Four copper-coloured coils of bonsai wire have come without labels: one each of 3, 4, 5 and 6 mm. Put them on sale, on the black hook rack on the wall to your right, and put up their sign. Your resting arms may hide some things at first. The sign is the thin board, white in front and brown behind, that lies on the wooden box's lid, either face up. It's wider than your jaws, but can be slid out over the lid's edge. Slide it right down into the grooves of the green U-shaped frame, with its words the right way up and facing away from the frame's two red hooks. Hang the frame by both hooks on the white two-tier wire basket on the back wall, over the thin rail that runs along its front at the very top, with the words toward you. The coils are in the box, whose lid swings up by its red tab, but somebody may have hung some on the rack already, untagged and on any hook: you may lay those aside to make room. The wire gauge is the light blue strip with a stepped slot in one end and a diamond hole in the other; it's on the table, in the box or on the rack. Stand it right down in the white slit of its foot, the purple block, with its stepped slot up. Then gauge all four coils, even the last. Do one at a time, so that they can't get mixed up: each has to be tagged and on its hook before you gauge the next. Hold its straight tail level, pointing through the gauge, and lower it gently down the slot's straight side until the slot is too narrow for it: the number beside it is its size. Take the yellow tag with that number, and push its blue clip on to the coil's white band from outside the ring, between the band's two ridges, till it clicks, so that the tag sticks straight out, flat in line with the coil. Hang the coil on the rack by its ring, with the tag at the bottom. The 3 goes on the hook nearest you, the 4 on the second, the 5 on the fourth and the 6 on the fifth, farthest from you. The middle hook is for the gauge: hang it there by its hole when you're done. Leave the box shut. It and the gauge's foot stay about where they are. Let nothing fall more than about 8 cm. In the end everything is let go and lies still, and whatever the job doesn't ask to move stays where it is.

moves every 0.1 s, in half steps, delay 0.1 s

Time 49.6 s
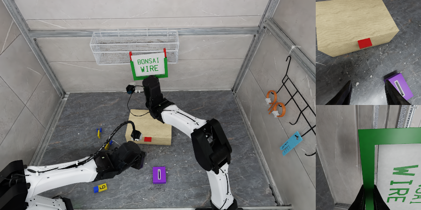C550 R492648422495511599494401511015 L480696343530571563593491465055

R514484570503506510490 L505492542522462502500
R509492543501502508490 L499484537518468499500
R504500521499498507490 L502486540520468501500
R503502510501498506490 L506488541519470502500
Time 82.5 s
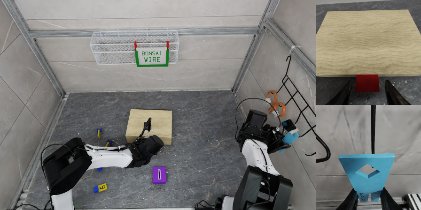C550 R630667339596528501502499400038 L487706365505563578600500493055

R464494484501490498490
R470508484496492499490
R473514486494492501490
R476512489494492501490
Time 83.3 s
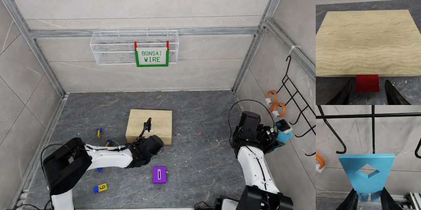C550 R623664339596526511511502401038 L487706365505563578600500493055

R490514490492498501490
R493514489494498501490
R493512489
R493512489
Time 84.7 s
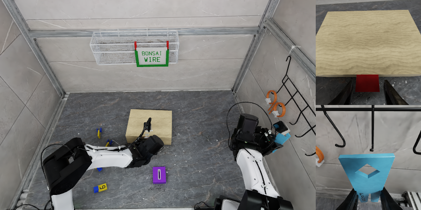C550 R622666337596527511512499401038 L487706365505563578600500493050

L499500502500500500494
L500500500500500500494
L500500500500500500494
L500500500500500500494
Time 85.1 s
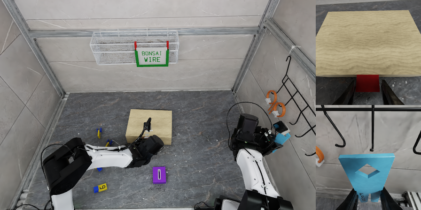C550 R622666337596527511512499401038 L487706365505563578600500494041

L500500500500500500494
L500500500500500500494
L501500498500500500494
L503500500498500499494
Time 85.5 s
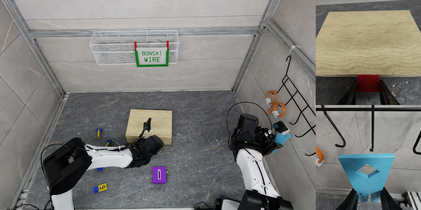C550 R622666337596527511512499401038 L487706365504563578600501494036

L503500500498500499495
L502500501498500499495
L503500500498500499507
hold
hold
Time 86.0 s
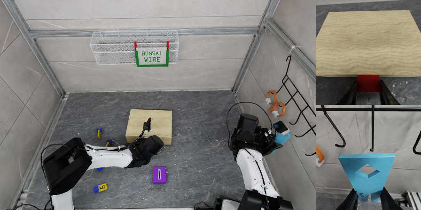C550 R622666337596527511512499401038 L487706365504563578600501494036

hold
L502462504503502500500
L501424508506502499500
L502388520508502499500
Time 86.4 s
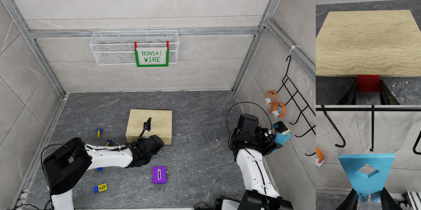C550 R622666337596527511512499401037 L487705365503564577600501494036

L504358531514502496500
L504340549519502495500
L505334565523500490500
L505364558523500490500
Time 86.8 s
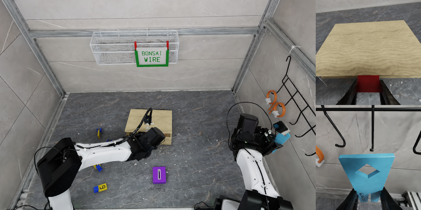C550 R622666337596527511512499401037 L487692368502565576600505493036

L504368572526498487500
L503370584526498487500
L504364605527498486500
L505370619528498487500
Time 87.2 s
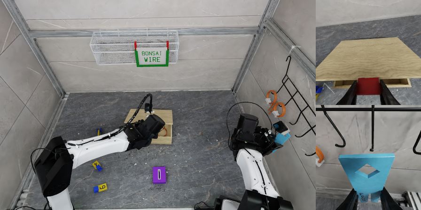C550 R622666337596527511512499401037 L488676377504560580600503493036

L506404612522498492500
L505436601516502500500
L505458581512504504500
L506472579509506505500
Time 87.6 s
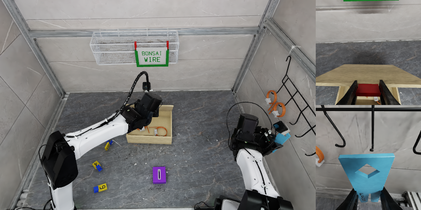C550 R622666337596527511512499401037 L489662394504551586600498496036

L507480582508506503500
L506486579506506502500
L508496583506506502500
L509504579505506504500
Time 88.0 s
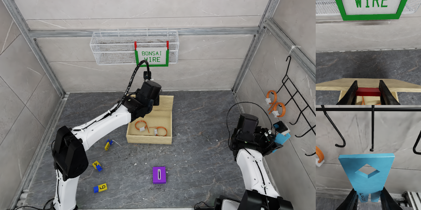C550 R622666337596527511512499401037 L489658406504548588600499496036

L509508576505506504500
L507514552502508504500
L508520542500508503500
L509522537500508503500
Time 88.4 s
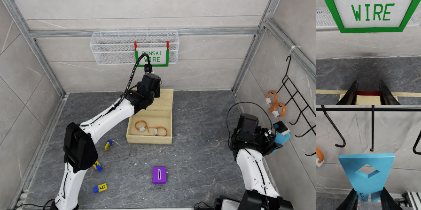C550 R622666337596527511512499401038 L490657415503544590600499497036

L508524542500508503500
L507524536499508502500
L508526532498508503500
L508526529498508503500
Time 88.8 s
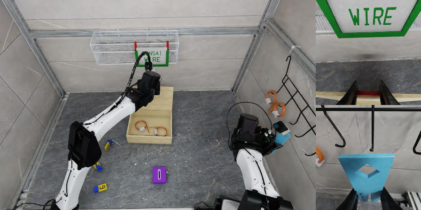C550 R622666337596527511512499401038 L490657420503543590600499497036

L507526526498506503500
L507526523498506503500
L508528522498506503500
L506526518496506502500
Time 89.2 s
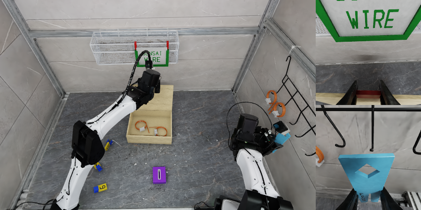C550 R622666337596527511512499401038 L490657424503542591600500497036

L507526511496506502500
L507524508496508502500
L506524505496506502500
L506526505496506502500
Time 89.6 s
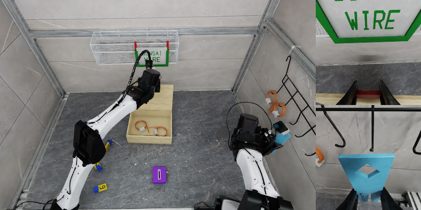C550 R622666337596527511512499401038 L490658425503542591600500496036

L505524507496506502500
L505524507496506502500
L505524504496506502500
L504524501496504502500
L504522498495502503500
L504520495495502503500
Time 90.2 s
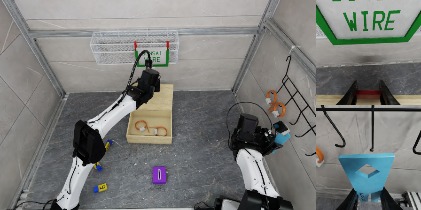C550 R622666337596527511512499401038 L490658426505541591600499495036

L504520495495502503500
L504520495495502503500
L502520494495502503500
L502520494492502504500
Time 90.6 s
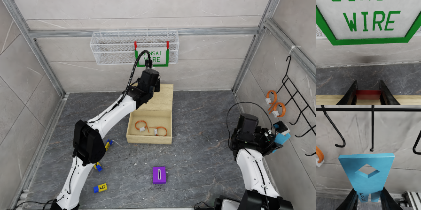C550 R622666337596527511512499401038 L490658426505540591600499495036

L502520494492502504500
L501518493492502504500
L501518493492502504500
L499518494492500504500
L499518494492500504500
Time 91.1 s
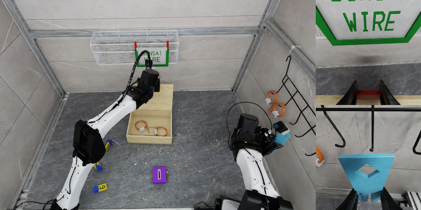C550 R622666337596527511512499401038 L490658426505540591600499495036

L498518496493500505500
L498518496495500503500
L497518498495500503500
L497516498
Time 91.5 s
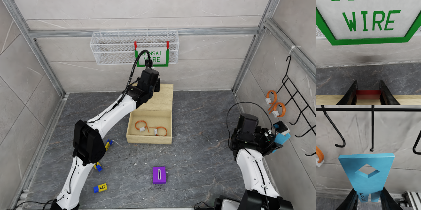C550 R622666337596527511512499401038 L490658426506541591600499494036

L497516498
L498516496
L500516497
L497516498
L497516498
L497516498
L500516497
L498516496
L498516496
R475502506498500516490 L497508498496500502520
R451506510498498532490 L497500498496500502520
R430502514498498544490 L498480503503496500513
R424512509496500553490 L503476500507498501500
